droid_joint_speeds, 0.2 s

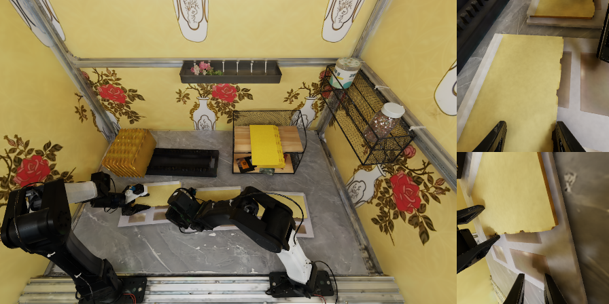R joints 61 120 67 10 -6 85, 243 160 24, 26 69 -68, -25 -63 -73, 19. L joints 17 104 49 -30 50 94, 311 268 23, 26 -71 -65, -96 -24 -12, 50. Camera -76 -70 799, 64 -1 -77, -3 -100 -1

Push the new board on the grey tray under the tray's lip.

[-0.01, -0.08, 0.07, -0.13, 0.00, 0.03, 0.77, 0.05, -0.26, -0.29, 0.00, 0.02, 0.11, 0.42]
